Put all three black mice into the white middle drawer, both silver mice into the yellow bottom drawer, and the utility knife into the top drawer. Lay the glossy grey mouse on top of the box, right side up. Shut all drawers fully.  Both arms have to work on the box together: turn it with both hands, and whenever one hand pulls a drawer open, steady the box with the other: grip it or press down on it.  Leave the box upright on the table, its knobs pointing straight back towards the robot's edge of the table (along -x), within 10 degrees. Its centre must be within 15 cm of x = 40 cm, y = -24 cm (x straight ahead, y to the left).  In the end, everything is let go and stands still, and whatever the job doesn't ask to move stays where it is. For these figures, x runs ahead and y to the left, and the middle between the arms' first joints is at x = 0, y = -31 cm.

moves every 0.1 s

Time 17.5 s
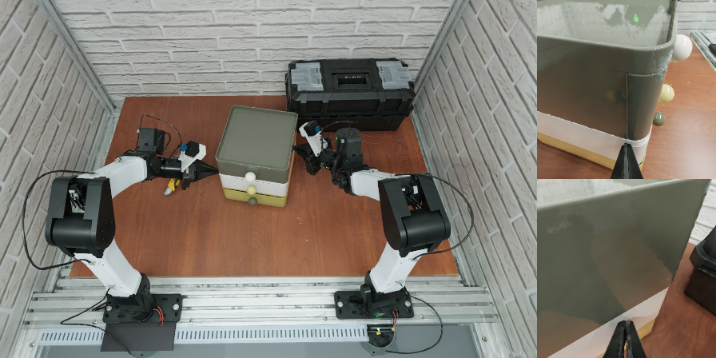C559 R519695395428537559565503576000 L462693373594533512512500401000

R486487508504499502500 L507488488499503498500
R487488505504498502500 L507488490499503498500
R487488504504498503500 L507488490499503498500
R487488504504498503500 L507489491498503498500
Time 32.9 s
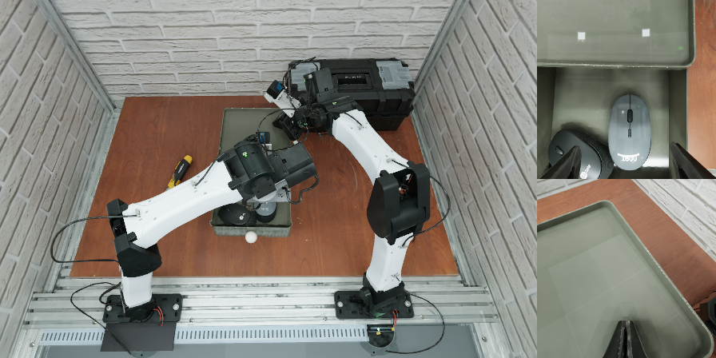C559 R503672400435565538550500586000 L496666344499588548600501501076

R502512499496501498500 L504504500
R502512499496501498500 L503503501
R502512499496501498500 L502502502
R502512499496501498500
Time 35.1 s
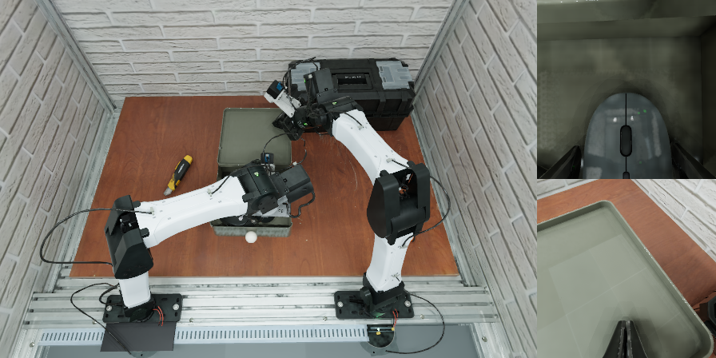C559 R503672400435565538550500586000 L497687345498590544600504497076

R502512499496501498500 L499495499501500497495
R502512499496501498500 L499495499501500497495
R502512498496501498500 L499495499501500497491
R502512499496501498500 L499495499501500498491
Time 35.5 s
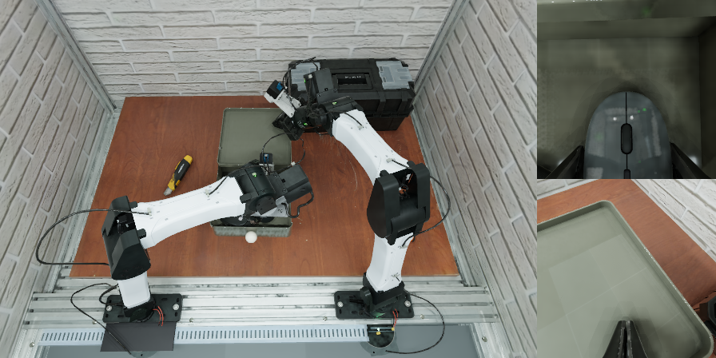C559 R503672400435565538550500586000 L497687344499590544600502497069

R502512499496501498500 L499496499501500499491
R502512498496501498500 L500499500500500500491
R502512499496501498500 L499501500500500500491
R502512499496501498500 L499501500500500500491
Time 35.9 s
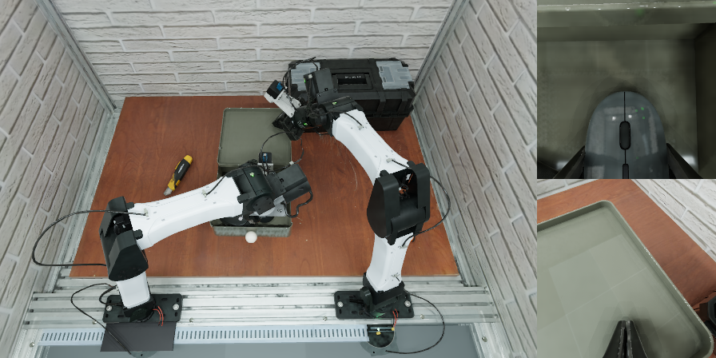C559 R503672400435565538550500586000 L497686344501589545600501497061

R502512498496501498500 L499501500500500501495
R502512499496501498500 L499501500500500501495
R502512499496501498500 L499492500500500501495
R502512499496501498500 L500483500500500501506
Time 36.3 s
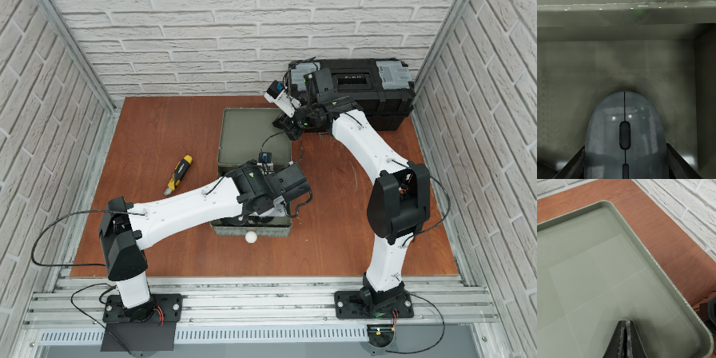C559 R503672400435565538550500586000 L496685344501589545600501497061

R502512498496501498500 L500463500
R502512498496501498500 L500447501
R502512498496501498500 L493445509500504501500
R502512499496501498500 L484453516498509505500
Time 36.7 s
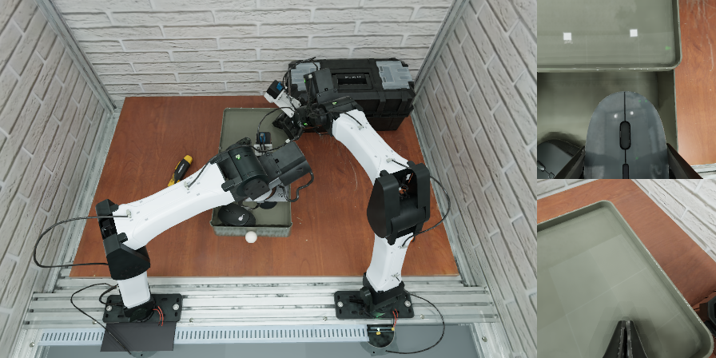C559 R503672400435565538550500586000 L498668346508587548600493496061

R502512498496501498500 L471474533497513509500
R502512498496501498500 L468487547496517509500
R502512498496501498500 L470500556496520509500
R502512499496501498500 L477501559497523506500
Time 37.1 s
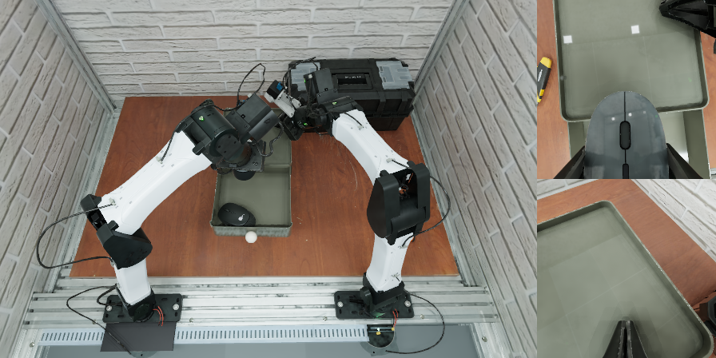C559 R503672400435565538550500586000 L484658362507589546599498487061

R502512499496501498500 L487504560498527504500
R502512498496501498500 L494507561499530502500
R502512498496501498500 L504518545500526501500
R502512498496501498500 L510528529500522500500
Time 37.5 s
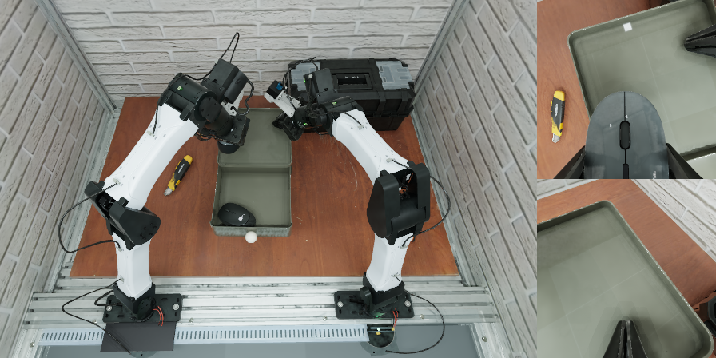C559 R503672400435565538550500586000 L476661380512590541595501469061

R502512499496501498500 L515531512500516500500
R502512498496501498500 L518524506502511497500
R502512498496501498500 L515507507506507494500
R502512498496501498500 L513497507507504493500
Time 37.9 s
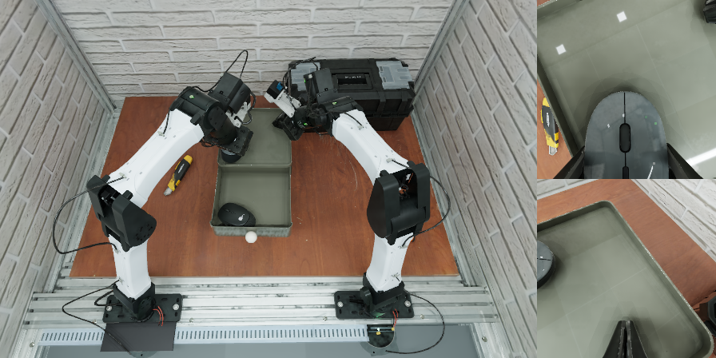C559 R503672400435565538550500586000 L477671380513592537592503460061

R502512499496501498500 L512499506505503495500
R502512498496501498500 L512501505504503496500
R502512499496501498500 L511501505503502496500
R502512499496501498500 L510501505503502496500
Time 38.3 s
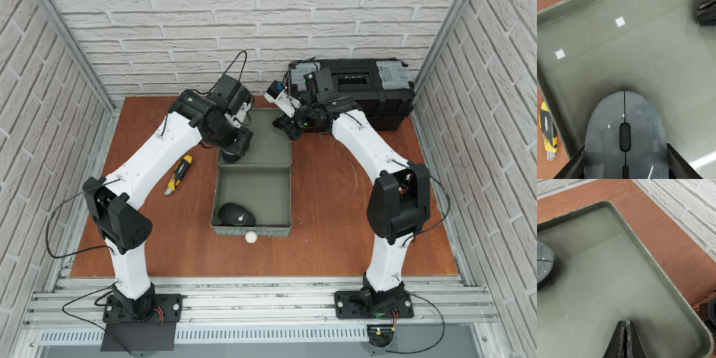C559 R503672400435565538550500586000 L477671381516591539591502459061

R502512498496501498500 L510501505502502497500
R502512499496501498500 L510501504502502497500
R502512499496501498500 L510501503502502497500
R502512498496501498500 L509502504502502498500
